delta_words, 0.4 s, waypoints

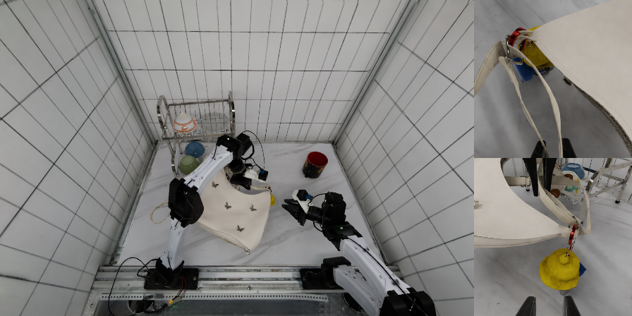R 207 726 366, -80 32 51, 53 -2 85, 22. L 54 711 443, 41 89 -18, -40 0 -92, 11. Camera 882, 0 76 65, 100 -1 0

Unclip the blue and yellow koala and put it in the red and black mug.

R left 33 up 4 away 36 tipaway 9 cw 7 tipleft 4 close 1 L left 11 up 13 near 6 tipaway 1 cw 1 tipleft 1 close 11
